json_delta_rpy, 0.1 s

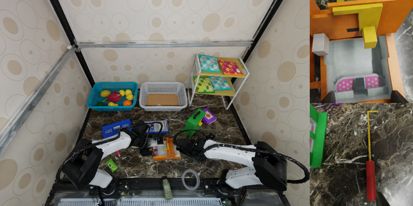R 195 -214 77, 51 -42 -75, -70 -72 -7, 38. L 191 66 60, -2 -59 -80, -100 3 1, 65. Camera -122 65 875, 64 0 -77, 0 -100 0

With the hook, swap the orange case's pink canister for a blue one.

{"right": {"position": {"x": -0.4, "y": 0.0, "z": -0.2}, "rotation": {"roll": 0.1, "pitch": 0.1, "yaw": 0.1}}, "left": {"grip": 0.71}}
